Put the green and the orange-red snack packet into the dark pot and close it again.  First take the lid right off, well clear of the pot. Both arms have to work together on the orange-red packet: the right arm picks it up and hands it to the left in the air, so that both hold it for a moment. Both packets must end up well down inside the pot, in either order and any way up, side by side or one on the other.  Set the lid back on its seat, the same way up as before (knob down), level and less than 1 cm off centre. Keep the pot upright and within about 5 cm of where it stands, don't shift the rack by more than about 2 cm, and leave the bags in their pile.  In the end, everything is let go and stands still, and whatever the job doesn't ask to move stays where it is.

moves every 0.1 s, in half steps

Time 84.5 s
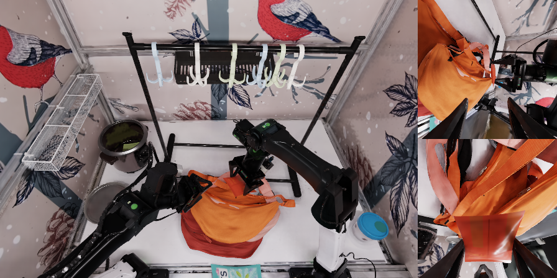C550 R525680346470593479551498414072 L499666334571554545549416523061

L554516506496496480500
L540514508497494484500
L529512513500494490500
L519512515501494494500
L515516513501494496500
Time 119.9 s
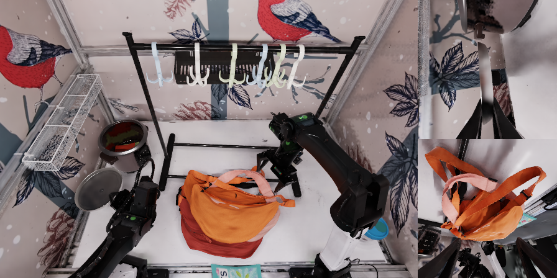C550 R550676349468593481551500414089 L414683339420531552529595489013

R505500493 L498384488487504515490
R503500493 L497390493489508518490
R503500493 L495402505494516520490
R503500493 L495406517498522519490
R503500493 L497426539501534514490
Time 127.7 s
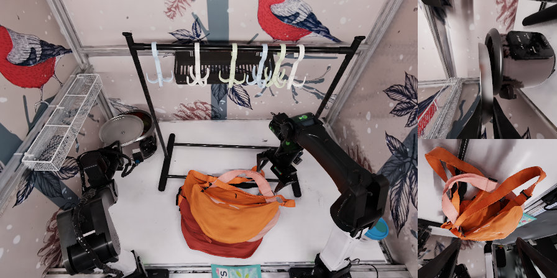C550 R550676349468593481551499414089 L411673388500517599502599483013

R505500493 L492498469
R505498493 L495500476
R503500493 L497500476
R502500491 L497502476
R503500493 L497502474
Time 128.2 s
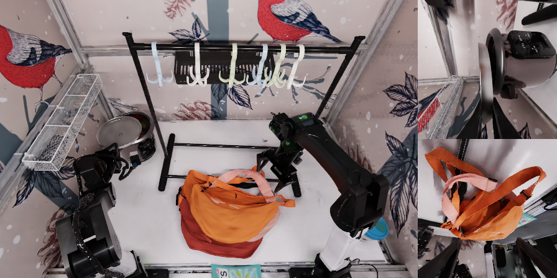C550 R550676349468593481551499414089 L410672384500516599502599484013

R503498493 L495504474
R502500491 L495504474
R503500493 L496506480
R503500493 L499506484
R503500493 L500506488
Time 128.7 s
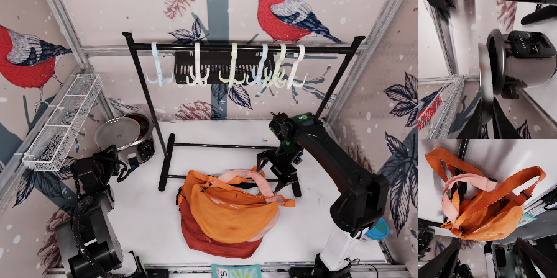C550 R550676349468593481551499414089 L409672382500515599502599485013

R502500491 L500506490
R502500491 L500506490
R503500493 L500506490
R503500493 L500506490
R503500493 L499508494
R503500493 L500508498
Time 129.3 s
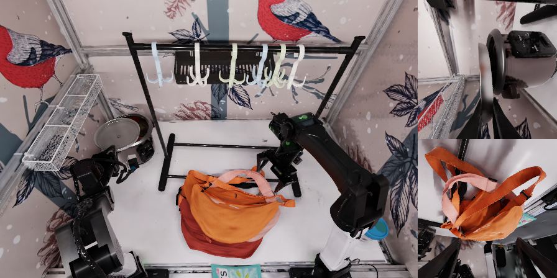C550 R550676349468593481551499414089 L409671381500515599500599485013

R503498493 L500508500
R503500493 L500508500
R502500491 L500508500
R502498491 L500508500
R503500493 L500506500
R503500493 L500504500
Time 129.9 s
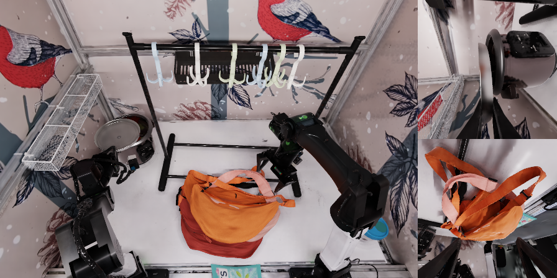C550 R550676349468593481551499414089 L409672381500516599501599484013

R503498493
R503500493
R503500493
R503500493
R503498493
R503500493
R503500493
R503500493
R503500493
R502500491
R503500493 L505496517496500501490
R503500493 L508492531492500500490
R503498493 L514484550486500501490
R503500493 L516474564486500503490
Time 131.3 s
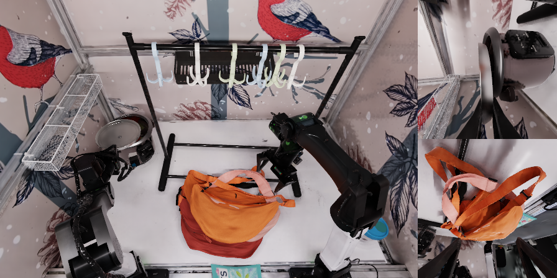C550 R550676349468593481551499414089 L409672384499522597502597478013

R502500491 L514476550490502502490
R503498493 L510480543488500502490
R503500493 L510486539486500503490
R503500493 L512482542488502502490
R503498493 L516484540491504504490
